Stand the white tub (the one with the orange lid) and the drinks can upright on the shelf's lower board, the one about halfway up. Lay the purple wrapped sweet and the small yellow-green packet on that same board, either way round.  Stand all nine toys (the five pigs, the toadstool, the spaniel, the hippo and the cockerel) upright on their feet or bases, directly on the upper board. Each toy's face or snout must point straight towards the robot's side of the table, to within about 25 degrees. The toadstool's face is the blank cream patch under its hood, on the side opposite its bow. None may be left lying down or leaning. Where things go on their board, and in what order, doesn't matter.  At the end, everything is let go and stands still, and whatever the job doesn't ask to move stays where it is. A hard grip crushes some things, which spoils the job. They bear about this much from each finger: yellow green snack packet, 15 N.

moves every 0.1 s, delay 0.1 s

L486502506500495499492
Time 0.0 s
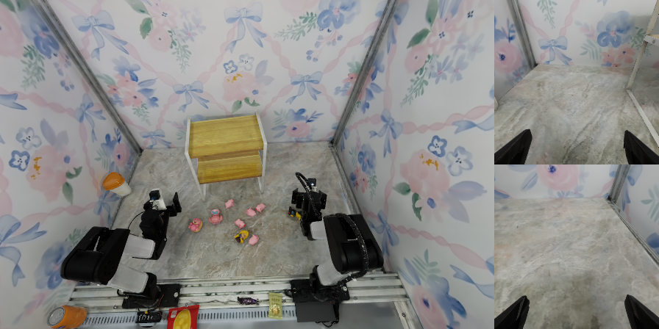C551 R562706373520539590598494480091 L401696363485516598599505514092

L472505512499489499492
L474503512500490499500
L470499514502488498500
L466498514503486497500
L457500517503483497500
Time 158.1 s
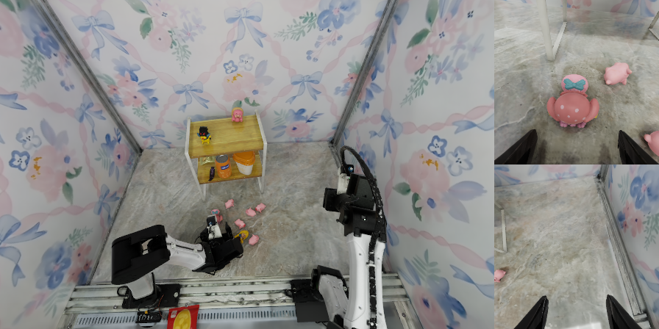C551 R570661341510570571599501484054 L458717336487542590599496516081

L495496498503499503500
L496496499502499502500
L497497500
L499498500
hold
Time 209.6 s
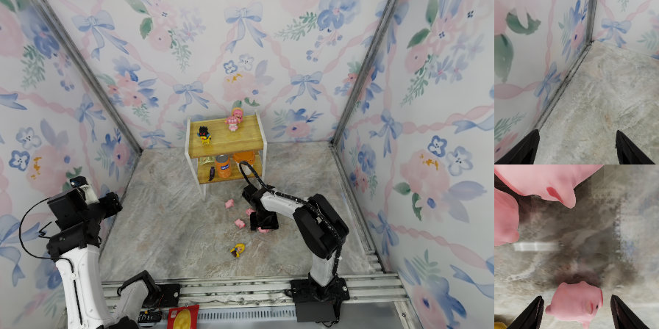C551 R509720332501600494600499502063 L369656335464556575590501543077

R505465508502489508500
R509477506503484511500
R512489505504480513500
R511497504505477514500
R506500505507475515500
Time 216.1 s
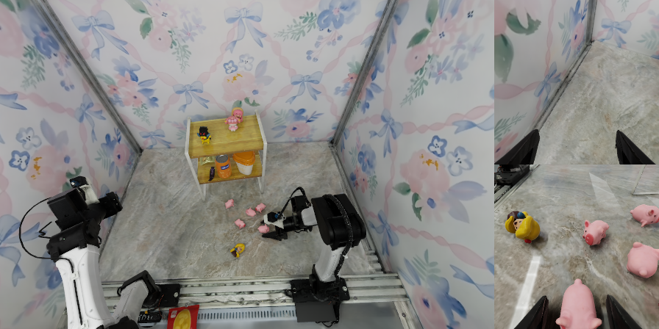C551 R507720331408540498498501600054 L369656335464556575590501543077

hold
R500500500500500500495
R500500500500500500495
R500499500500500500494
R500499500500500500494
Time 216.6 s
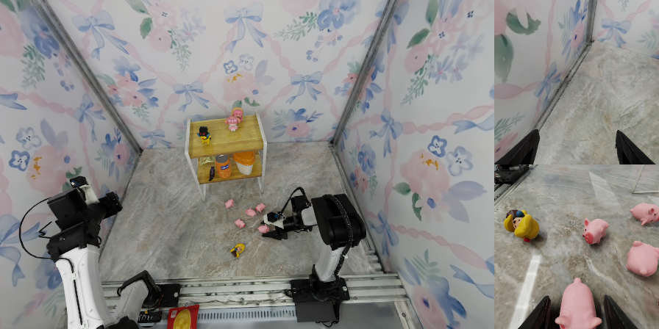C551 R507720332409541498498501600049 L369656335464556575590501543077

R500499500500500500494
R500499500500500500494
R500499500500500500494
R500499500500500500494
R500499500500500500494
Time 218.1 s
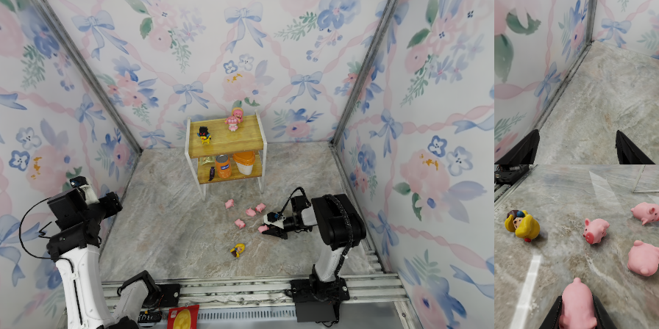C551 R507720331409541498498501600025 L369656335464556575590501543077

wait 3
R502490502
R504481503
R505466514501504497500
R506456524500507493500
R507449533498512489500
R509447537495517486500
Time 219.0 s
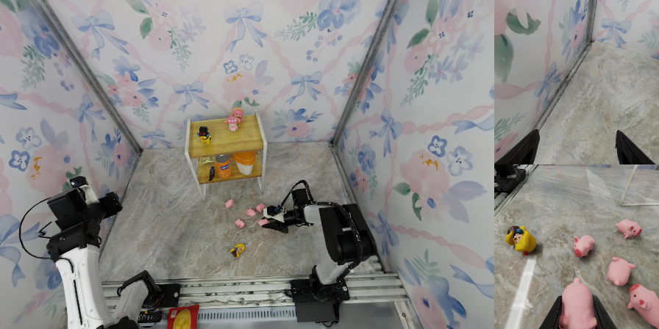C551 R507708337410543502501496600025 L369656335464556575590501543077

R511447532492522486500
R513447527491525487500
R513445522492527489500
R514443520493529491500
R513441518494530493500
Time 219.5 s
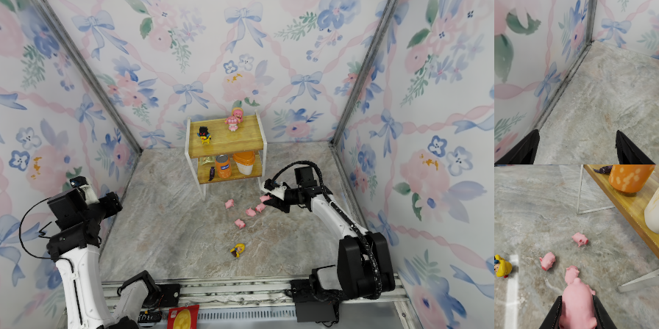C551 R510682349420555525526494596025 L369656335464556575590501543077

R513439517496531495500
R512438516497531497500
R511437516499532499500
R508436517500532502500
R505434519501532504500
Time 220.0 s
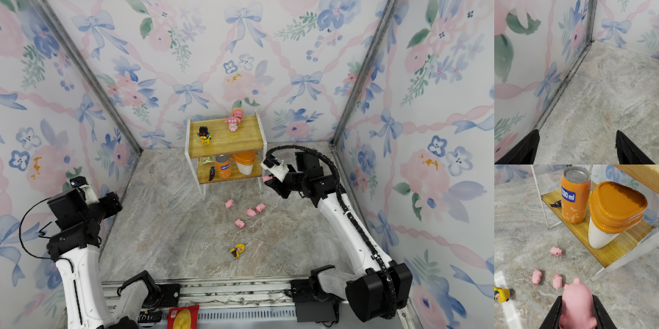C551 R511655355435558549556493583025 L369656335464556575590501543077

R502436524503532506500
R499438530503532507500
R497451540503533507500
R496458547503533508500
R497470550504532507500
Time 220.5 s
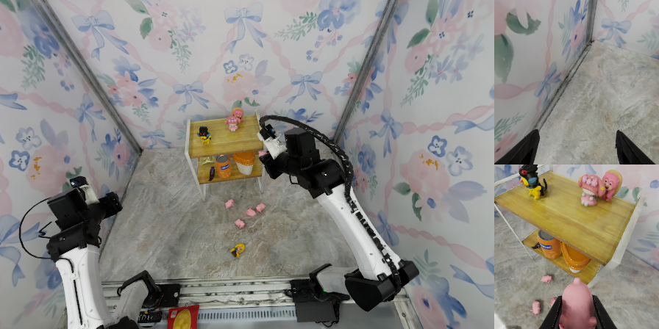C551 R507629362450551570579495560025 L369656335464556575590501543077

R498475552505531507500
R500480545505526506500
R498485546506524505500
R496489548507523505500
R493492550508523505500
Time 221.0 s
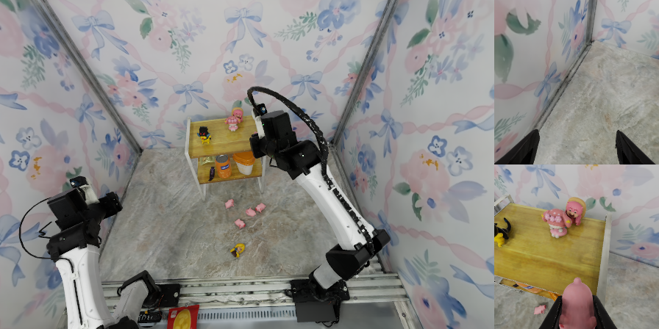C551 R502623377470548582594499535025 L369656335464556575590501543077

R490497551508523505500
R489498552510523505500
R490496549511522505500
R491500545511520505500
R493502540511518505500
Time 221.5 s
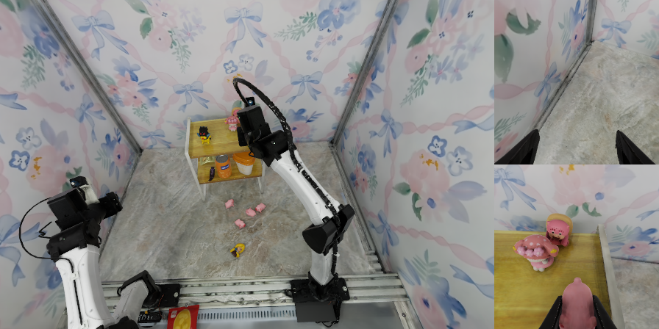C551 R496627393489545588599499513025 L369656335464556575590501543077

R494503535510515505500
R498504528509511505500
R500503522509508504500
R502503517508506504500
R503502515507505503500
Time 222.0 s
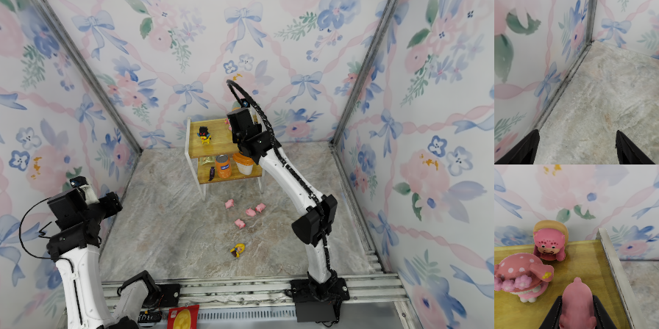C551 R494634402498543590600500502025 L369656335464556575590501543077

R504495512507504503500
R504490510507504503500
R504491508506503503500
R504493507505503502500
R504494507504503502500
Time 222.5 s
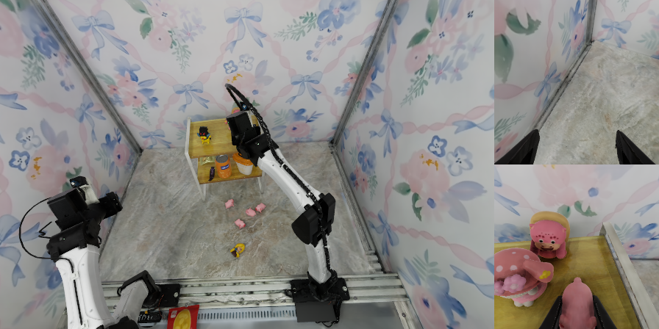C551 R493637403498542591600501502025 L369656335464556575590501543077

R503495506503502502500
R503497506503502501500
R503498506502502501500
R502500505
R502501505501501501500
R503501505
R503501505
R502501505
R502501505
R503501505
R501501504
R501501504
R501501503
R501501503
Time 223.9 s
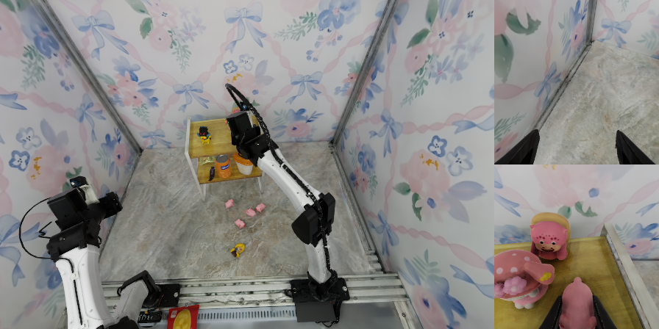C551 R493637403498542591600502502025 L369656335464556575590501543077

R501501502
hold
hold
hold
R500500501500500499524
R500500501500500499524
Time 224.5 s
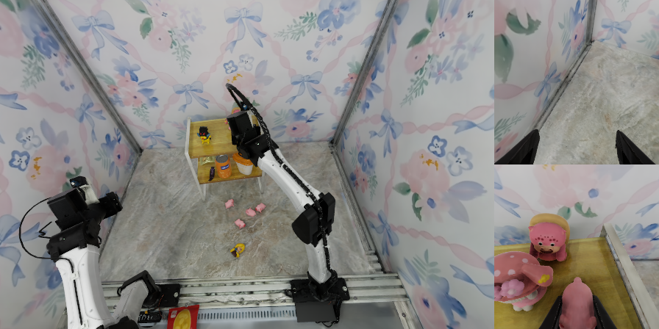C551 R493637404498542591600502501030 L369656335464556575590501543077

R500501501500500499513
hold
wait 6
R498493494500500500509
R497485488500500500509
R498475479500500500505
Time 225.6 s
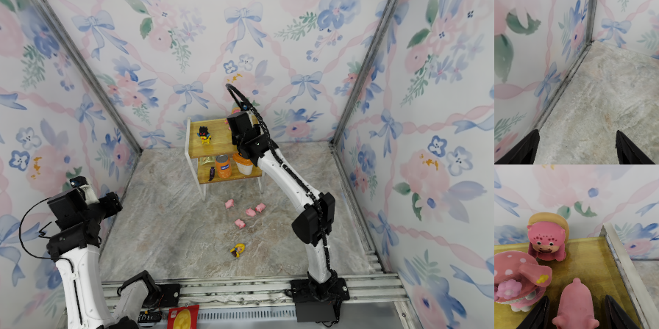C551 R493637404498542591600501501054 L369656335464556575590501543077

R499467471
R498477460497500503500
R501487451493501506500
R506490447491501509500
R511493445490503511500
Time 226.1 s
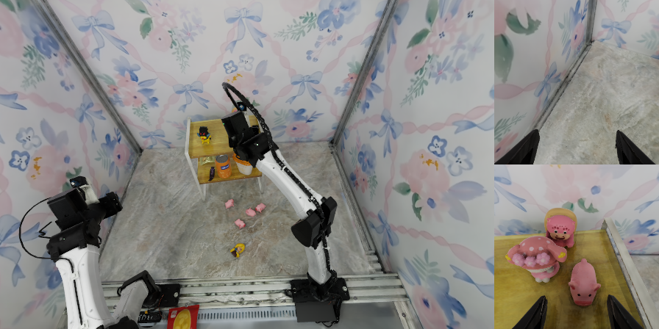C551 R491633394497546589600501502056 L369656335464556575590501543077

R512500445489503512500
R510509445487503512500
R507516446485503512500
R506519448484503512500
R507520450484504511500
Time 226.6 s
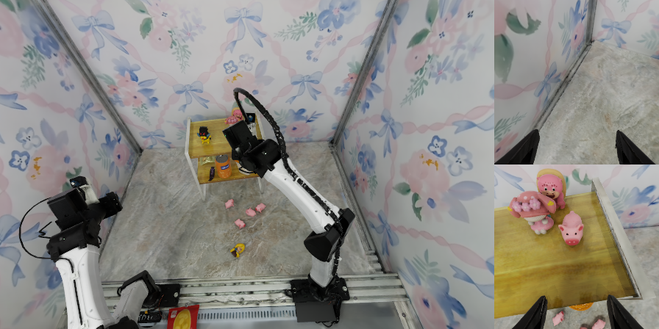C551 R495636377495558581599511498056 L369656335464556575590501543077

R506523451483505511500
R505524452483505510500
R505524456483505510500
R505526457483506509500
R504528457482507508500
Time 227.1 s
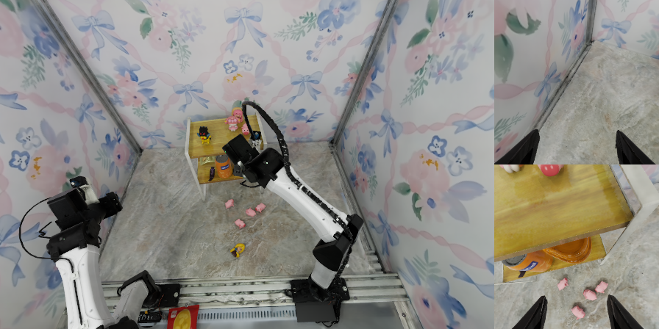C551 R496647363494573568598518489056 L369656335464556575590501543077

R503526459483507507500
R503527459483508507500
R504529459482509506500
R504525461484508506500
R502526462483508505500
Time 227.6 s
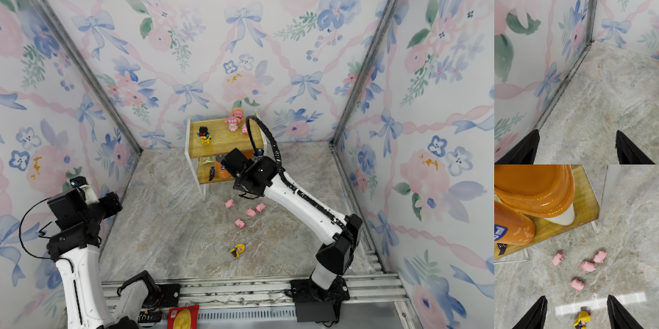C551 R496660351496586552596518477056 L369656335464556575590501543077

R501528462483509505500
R501525464484509504500
R499528464483509503500
R497529464482509503500
R497529467483509502500
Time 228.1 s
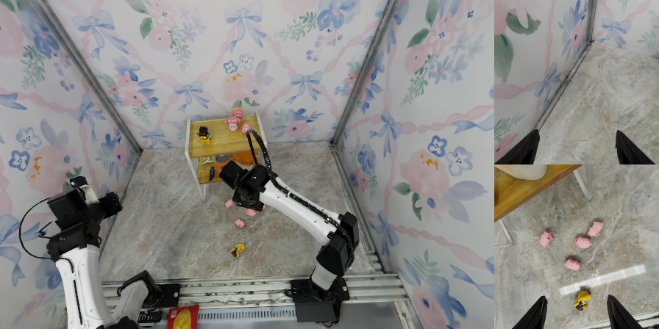C551 R495672341497594535592516465056 L369656335464556575590501543077

R494533467482509502500
R492537467481510501500
R492536468482509501500
R491536468481510500500
R490535467481510500500
